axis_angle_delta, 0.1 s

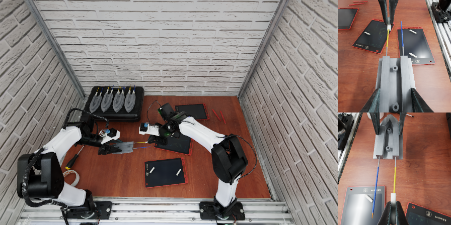R 281 33 167, -7 69 -72, 100 9 -2, 5. L 256 184 155, 6 -81 -58, -100 -8 1, 42. Camera -134 -58 910, 63 0 -78, 0 -100 1

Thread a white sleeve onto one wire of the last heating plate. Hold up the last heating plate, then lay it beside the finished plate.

right position: 0.0 3.1 -0.2; rotation: 0.16 -0.17 -0.97 0.9; gripper: 0.0
left position: 0.0 0.0 0.0; rotation: 0.38 0.80 -0.47 0.2; gripper: 0.0
